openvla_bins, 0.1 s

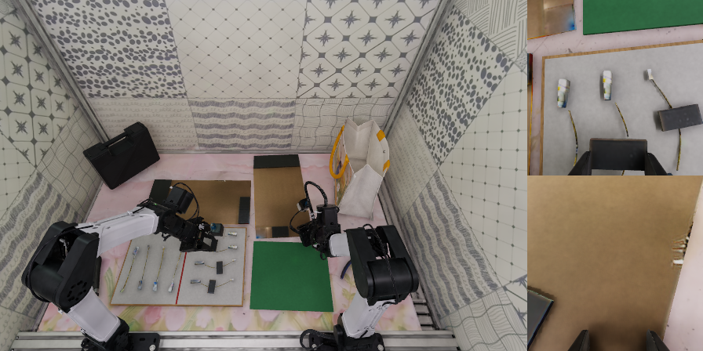R 146 184 988, -28 -1 96, 91 -33 26, 41. L -171 219 893, 56 50 66, -8 82 -56, 38. Camera 896, 0 -63 -77

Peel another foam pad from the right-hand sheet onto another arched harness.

128 128 128 128 128 128 111 128 130 130 126 127 129 85
